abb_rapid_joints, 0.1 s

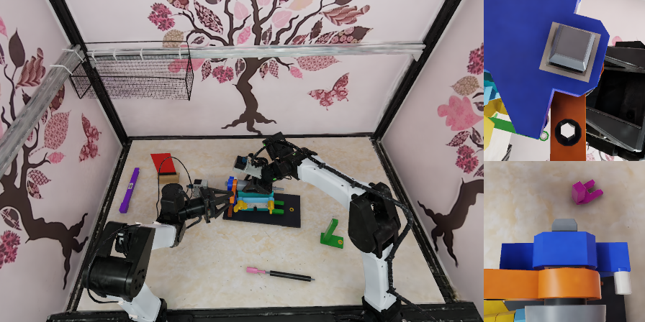R joints 31 119 100 -40 -32 -42, 391 37 141, 10 68 -72, 99 -14 1, 33. L joints -11 94 32 50 58 -94, 333 96 157, 36 -93 -11, 26 -2 97, 28. Camera -126 64 894, 64 -1 -77, -3 -100 0
T_ROB_R: MoveAbsJ [31.1,119.0,100.3,-39.9,-32.1,-41.9], vmax, fine, tool0;
T_ROB_R: g_MoveTo 33.4;
T_ROB_L: MoveAbsJ [-11.4,93.9,31.9,50.4,57.7,-94.0], vmax, fine, tool0;
T_ROB_L: g_MoveTo 27.6;

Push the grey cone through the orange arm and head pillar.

T_ROB_R: MoveAbsJ [31.1,118.9,100.2,-39.8,-32.0,-41.9], vmax, fine, tool0;
T_ROB_R: g_MoveTo 0.0;
T_ROB_L: MoveAbsJ [-11.4,93.9,31.9,50.4,57.8,-94.0], vmax, fine, tool0;
T_ROB_L: g_MoveTo 0.0;
